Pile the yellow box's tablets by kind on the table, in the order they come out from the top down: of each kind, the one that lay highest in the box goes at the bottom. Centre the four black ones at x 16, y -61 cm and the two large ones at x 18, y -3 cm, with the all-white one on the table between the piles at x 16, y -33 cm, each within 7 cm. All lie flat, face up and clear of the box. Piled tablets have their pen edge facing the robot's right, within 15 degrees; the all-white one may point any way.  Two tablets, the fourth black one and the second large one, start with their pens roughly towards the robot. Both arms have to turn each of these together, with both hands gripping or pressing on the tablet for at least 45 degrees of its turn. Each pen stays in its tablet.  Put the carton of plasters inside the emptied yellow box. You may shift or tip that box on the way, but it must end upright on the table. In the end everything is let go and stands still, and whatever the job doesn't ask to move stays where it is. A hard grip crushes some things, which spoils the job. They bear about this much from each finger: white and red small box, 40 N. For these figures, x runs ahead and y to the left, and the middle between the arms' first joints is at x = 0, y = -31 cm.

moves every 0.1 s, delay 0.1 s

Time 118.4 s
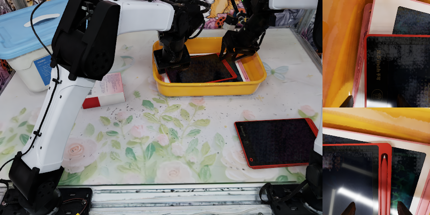C548 R558627413467592522593528525050 L511631401498595532596493526051

R499516501 L502505502
R499516500 L501507501
R499515499 L501505501
R500513499 L500505500
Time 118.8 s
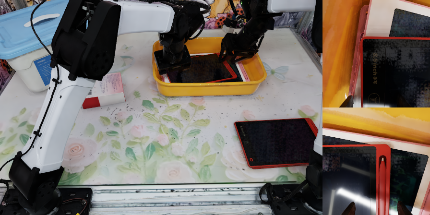C548 R558629413467592523593528525050 L511632401499594533596492526051

R499510499 L499505499
R499509499 L499505498
R500509499 L499505498
R500509498 L498505498
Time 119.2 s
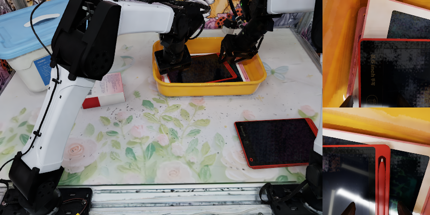C548 R558630414466591523593528525050 L511632402500594534596491526051

R500508498 L498505498
R500507498 L498505498
R500507497 L499505498
R500507497 L499505498
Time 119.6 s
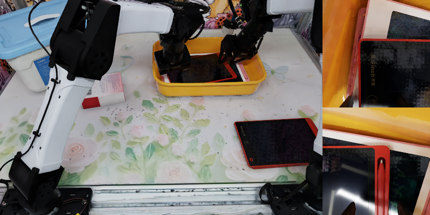C548 R558630414466591523593528525050 L511632402500594535596490526051

R500506497 L499504498
R500506497 L499504497
R500506497 L499504498
R500506497 L499504498
R500506497 L499504498
R500506497 L499504499
R498506496 L501505499499500499500
R497505496 L502507499
R495505495 L503508500500500497500
R493504494 L504509499500501496500
R489504492497499502500 L510507501500501494500
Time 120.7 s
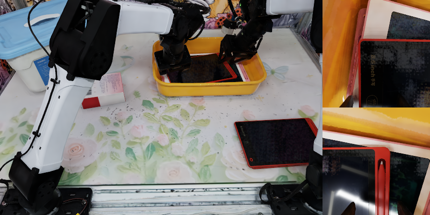C548 R557630415467591524593527524050 L511632402501593536596489526051

R486503490496497504500 L515505502500502493500
R482503487495496505500 L522502504501503491500
R478502485495495507500 L527499506502504489500
R475501484494495508500 L530496507503504488500
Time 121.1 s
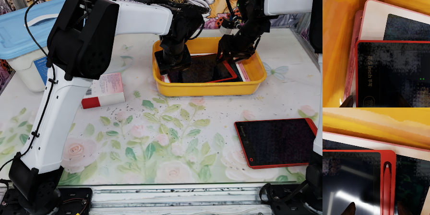C548 R555630415466591525593528526050 L513632403504593538596486525051

R474500483494494509500 L532494507503504487500
R473498482493494510500 L533490508504504487500
R472495482493494510500 L535485508504504486500
R472491482493494510500 L535480508504504486500
R472487482493494510500 L535474508504505486500
R474478482493494510500 L536464507504505485500
R476469483494494510500 L537455508505505484500
